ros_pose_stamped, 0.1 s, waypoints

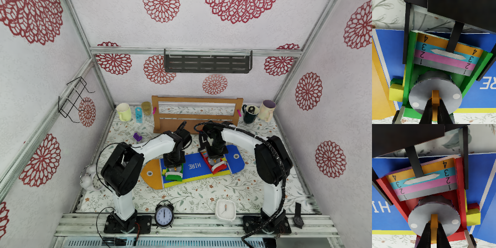R 308 -102 59, -1 0 -100, 21 -98 0, 8. L 258 109 60, 1 0 -100, 20 -98 0, 8. Camera -140 60 876, 64 -1 -77, 0 -100 1
right_pose: {position: {x: 0.3079, y: -0.1019, z: 0.0588}, orientation: {x: -0.994, y: -0.108, z: 0.005, w: 0.000}}
right_gripper: {position: 0.0075}
left_pose: {position: {x: 0.2579, y: 0.1094, z: 0.0596}, orientation: {x: 0.995, y: 0.099, z: 0.007, w: 0.001}}
left_gripper: {position: 0.0076}

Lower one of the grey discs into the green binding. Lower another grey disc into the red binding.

right_pose: {position: {x: 0.3075, y: -0.1034, z: 0.0549}, orientation: {x: -1.000, y: -0.031, z: 0.004, w: 0.001}}
right_gripper: {position: 0.0000}
left_pose: {position: {x: 0.2577, y: 0.1103, z: 0.0572}, orientation: {x: 0.999, y: -0.037, z: 0.009, w: -0.004}}
left_gripper: {position: 0.0000}
